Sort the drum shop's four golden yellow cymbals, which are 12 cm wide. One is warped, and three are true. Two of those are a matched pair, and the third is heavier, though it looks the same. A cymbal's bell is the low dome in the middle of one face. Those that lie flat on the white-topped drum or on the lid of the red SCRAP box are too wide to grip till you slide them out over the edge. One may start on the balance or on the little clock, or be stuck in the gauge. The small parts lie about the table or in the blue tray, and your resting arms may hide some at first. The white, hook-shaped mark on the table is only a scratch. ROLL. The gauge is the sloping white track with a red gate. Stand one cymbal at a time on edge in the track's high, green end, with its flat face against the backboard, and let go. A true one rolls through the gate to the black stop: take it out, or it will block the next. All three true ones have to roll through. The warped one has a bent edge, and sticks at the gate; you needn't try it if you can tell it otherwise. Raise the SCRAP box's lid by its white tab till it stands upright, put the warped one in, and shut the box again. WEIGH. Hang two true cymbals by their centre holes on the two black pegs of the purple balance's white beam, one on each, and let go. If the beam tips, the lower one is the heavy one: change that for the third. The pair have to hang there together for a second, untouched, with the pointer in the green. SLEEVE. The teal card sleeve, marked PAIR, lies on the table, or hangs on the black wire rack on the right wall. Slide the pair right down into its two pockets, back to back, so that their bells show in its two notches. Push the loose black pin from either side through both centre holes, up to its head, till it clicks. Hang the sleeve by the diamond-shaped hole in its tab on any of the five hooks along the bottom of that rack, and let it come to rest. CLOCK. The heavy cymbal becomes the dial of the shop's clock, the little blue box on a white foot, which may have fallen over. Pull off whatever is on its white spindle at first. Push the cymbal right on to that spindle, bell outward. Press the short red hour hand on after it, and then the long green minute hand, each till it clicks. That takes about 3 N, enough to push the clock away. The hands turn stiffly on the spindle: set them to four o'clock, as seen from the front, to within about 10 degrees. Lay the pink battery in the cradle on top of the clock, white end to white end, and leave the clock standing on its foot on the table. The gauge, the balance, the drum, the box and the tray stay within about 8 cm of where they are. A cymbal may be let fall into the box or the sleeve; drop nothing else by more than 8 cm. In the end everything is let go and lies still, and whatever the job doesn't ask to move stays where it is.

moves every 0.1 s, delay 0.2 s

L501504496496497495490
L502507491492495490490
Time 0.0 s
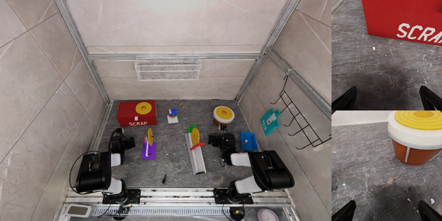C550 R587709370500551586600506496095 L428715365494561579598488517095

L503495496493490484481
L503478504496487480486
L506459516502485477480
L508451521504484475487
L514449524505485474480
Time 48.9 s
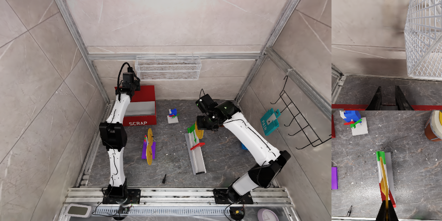C550 R550657355497593536600503500003 L443652442494547588600499507020

R501497500 L500503499
R500498500 L499503499
L500503499
L500503499
R497495502503497500498 L500503499
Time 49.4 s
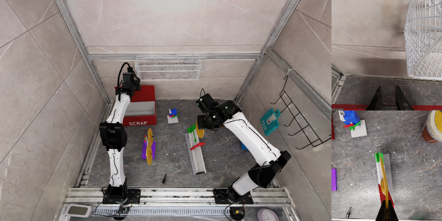C550 R551656355499593537600502499003 L443652442494547588600499507020

R493491505506494499498 L500502499
R484484514512488498498 L500503499
R476477522517483498498 L500503499
R466477529519479497498 L499503499
R461479533520478497498 L499503499
R469488527515484497498 L500503499
R466494528514484497498 L500503499
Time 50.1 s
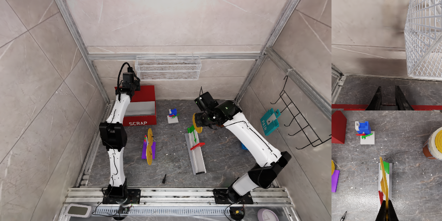C550 R545649361494586551598497517003 L443652442494547588600499507020

R462494530514483497498 L500503499
R464494527513485498498 L500503499
R459494528514484498498 L500503499
R456493529515484499498 L500503499
R457492528515485500498 L500503499
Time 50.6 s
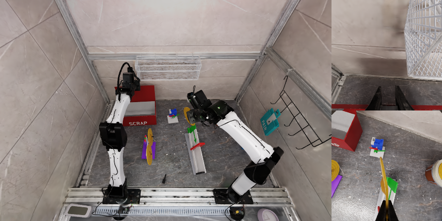C550 R535649368488580559593488534003 L443652442494547588600499507020

R453493529515484500498 L500503499
R452493529515484500498 L500503499
R450492529515484500498 L499503499
R448494529515484501498 L500503499
R446495528515484501498 L500503499
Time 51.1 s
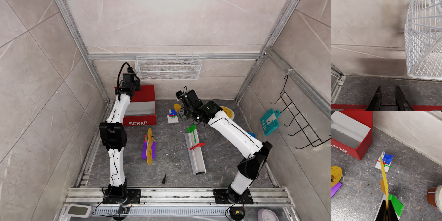C550 R523649376481573566586480547003 L443652442494547588600499507020

R445495528515483502498 L500503499
R456494521512487503498 L500503499
R455494519512487504498 L500503499
R452494519512486504498 L500503499
R444495523513484505498 L500503499
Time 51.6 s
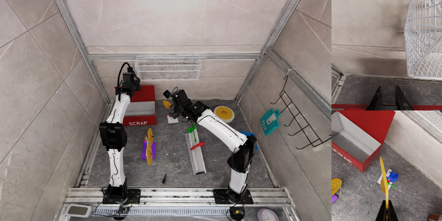C550 R508651386473565571576469558003 L443652442494547588600499507020

R451497518510487505498 L500503499
R452500517510487504498 L500503499
R451499517511487505498 L499503499
R445498520513485506498 L499503499
R453498515511487506498 L500503499
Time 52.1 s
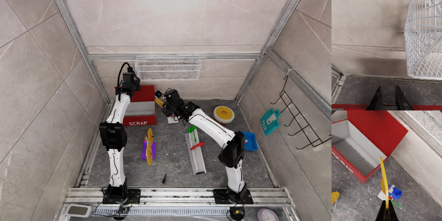C550 R496654392465559573569463563003 L443652442494547588600499507020

R452499516512488507498 L500503499
R450496518513488508498 L500503499
R444493522516487510498 L500503499
R452494517513488510498 L500503499
R457503516513490510498 L500503499
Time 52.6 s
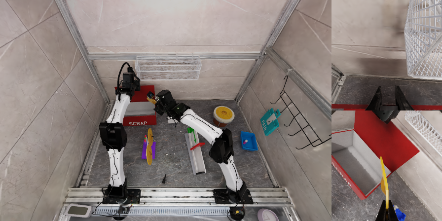C550 R482657401456549575562456565003 L443652442494547588600499507020

R460507517514491512498 L500503499
R460507520515491513498 L500503499
R468519516511493510498 L500503499
R477529512507494507498 L500503499
R485533509505495505498 L500503499
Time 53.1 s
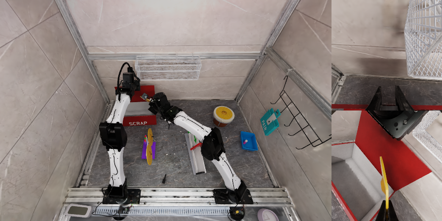C550 R472665409449538577561452564003 L443652442494547588600499507020

R487526506504496505498 L500503499
R486530505503496504498 L500503499
R487534505501496504498 L500503499
R488532504501496503498 L500503499
R490529502500496502498 L500503499
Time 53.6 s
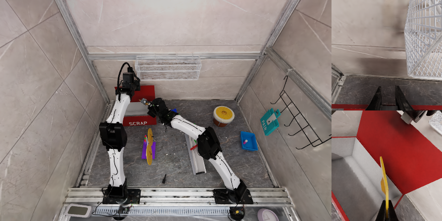C550 R469675411448536577560451563003 L443652442494547588600499507020

R491519501500496503498 L499503499
R492510500501496504498 L499503499
R492506500502496504530 L500503499
R492506500502496504530 L500503499
R492507500501496503520 L500503499
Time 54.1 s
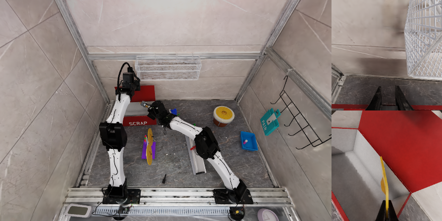C550 R469681411448538577559451564007 L443652442494547588600499507020

R494510499500496502500 L500503499
R495513499499497501500 L500503499
R497515499 L500503499
R498513499 L500503499
R499509499 L500503499
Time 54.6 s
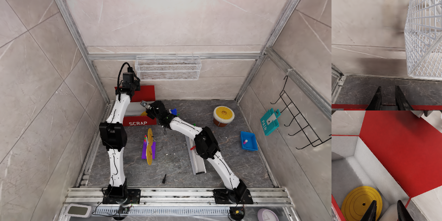C550 R467680411445534576559452565032 L443652442494547588600499507020

R500503500 L500503499
L500503499
R501496500501501501500 L500503499
R501494499 L500503499
R505490493502501502500 L500503499
R508484488502501502500 L499503499
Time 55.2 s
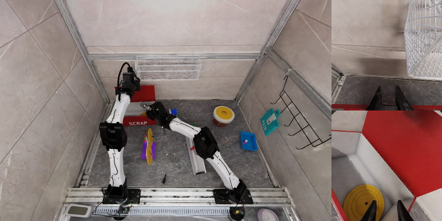C550 R467683411444535575559452566032 L443652442494547588600499507020

R515473477503501503500 L499503499
R517458471503500503500 L500503499
R517455473504501504500 L500503499
R512453477505501505500 L500503499
R509457480505501505500 L500503499
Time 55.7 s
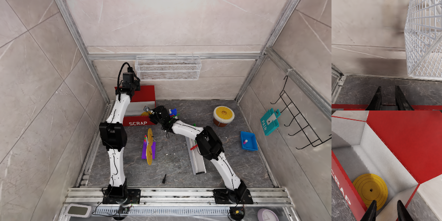C550 R474687404445539574557453567032 L443652442494547588600499507020

R508463481504501504500 L500503499
R507466484503501504500 L500503499
R506467486503501504500 L500503499
R505467487503501504500 L500503499
R504467488504501504500 L500503499
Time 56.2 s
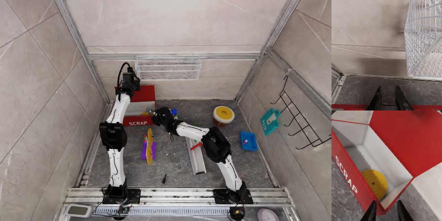C550 R477683398445539574557453567032 L443652442494547588600499507020

R503468489504501504500 L500503499
R502469489503501504500 L500503499
R503470489503501503500 L499503499
R502470490503501503500 L499503499
R501471492503501504500 L500503499
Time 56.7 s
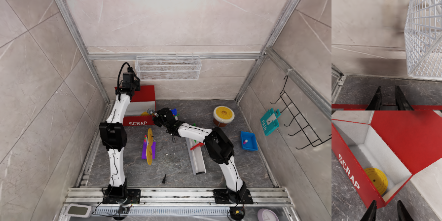C550 R479682396445539573556453568032 L443652442494547588600499507020

R500472493503501504500 L500503499
R500473494503502503500 L500503499
R500473494503502503500 L500503499
R500472494503502504500 L500503499
R500475495503501503500 L500502499
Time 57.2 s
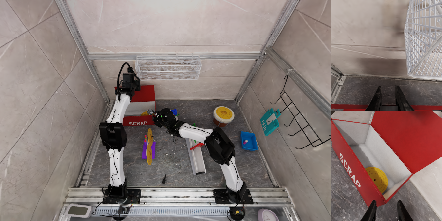C550 R479681395445539574556452567032 L443652442494547588600499507020

R501484498502501502500 L500503499
R502497500 L500503499
R501506501 L500503499
R501507501 L499502499
R500506501 L500503499
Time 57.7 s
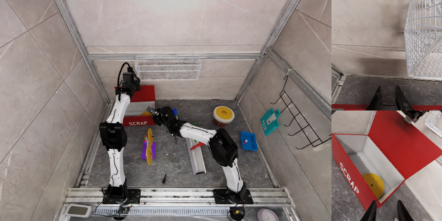C550 R479673394444534576559452565032 L443652442494547588600499507020

R500507500 L500503499
R500506500 L500503499
R500506501 L499503499
R500505501 L500503499
R500504501 L500503499
R499504501 L500503499
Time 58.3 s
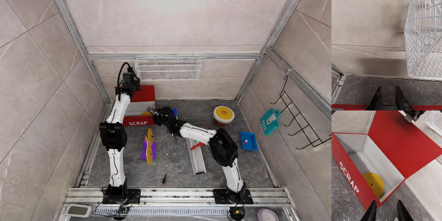C550 R479674394444534576559452565032 L443652442494547588600499507020

R500504501 L500503499
R500504501 L500503499
R500504501 L500503499
R499504501 L500503499
R499504500 L500503499
R499503500 L500503499
L499503499
L499503499
L500503499
L501495501504501501500
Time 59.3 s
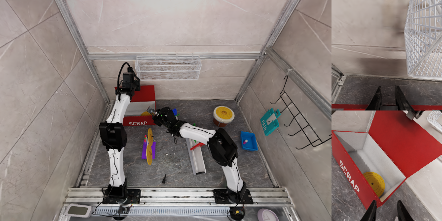C550 R479675394444535575558452565032 L443652442494547588600499507020

L501487502509501501500
L501490494509501501500
L501493486507500501500
L502491479507501502500
L503490475506501502500
L503492468506500502500
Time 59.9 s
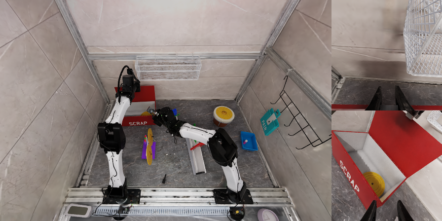C550 R479675394444535575558452565032 L443652441495540591600498507020

L504494464506500502500
L504497461506500502500
L504498462507500502500
L504500464507500502500
L503501466508500502500
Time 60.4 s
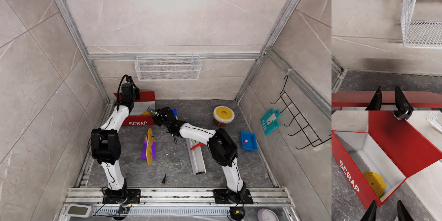C550 R479675394444535575558452565032 L444657425495538592600498507020

L503503468509500502500
L503503470511500502500
L503501474512500501500
L503497478514500501500
L503490483518500501500
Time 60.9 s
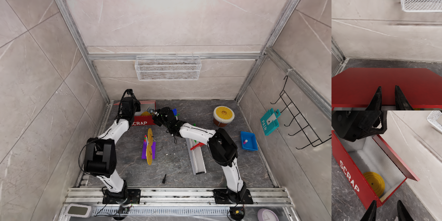C550 R479675394444535575558452565032 L445668410494540592600499507020

L502479487522500500500
L502468492526500500500
L502459498530500500508
L503459503530500500500
L503473502525500500500
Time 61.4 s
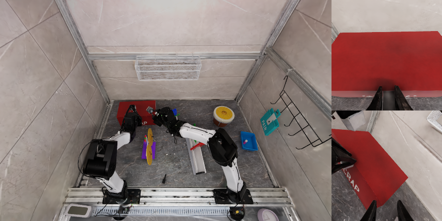C550 R479675394444535575558452565032 L445690398494546589600501506018

L502474505521500500508
L502484505516500501500
L503494504511501501500
L503502503508501502508
L503510501504501502500
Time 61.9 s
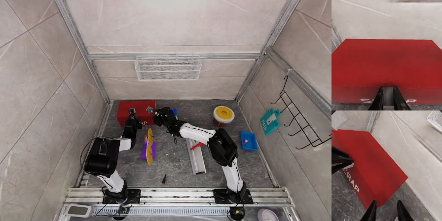C550 R479675394444535575558452565032 L445690396494530595600498507015

L503512500
L503516500497502503508
L504516499495502503500
L504516499494502503500
L504517499494502503527
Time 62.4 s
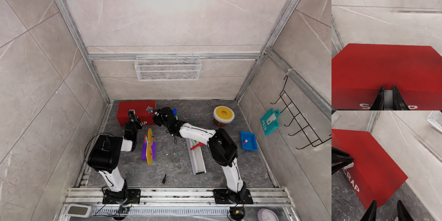C550 R479675394444535575558452565032 L445689397492521597600497508012

L504516499494502503527
L500517499494501503515
L498495503
L499468510511500501500
L499464512513500500500
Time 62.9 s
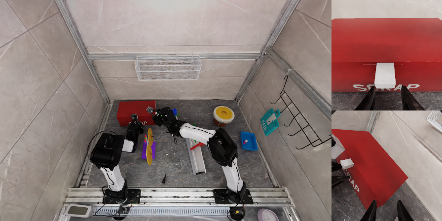C550 R479675394444535575558452565032 L447704393495538592600500505039

L499464511513500500500
L499467510512500499500
L500474507510500499500
L501485504506500499500
L500493496
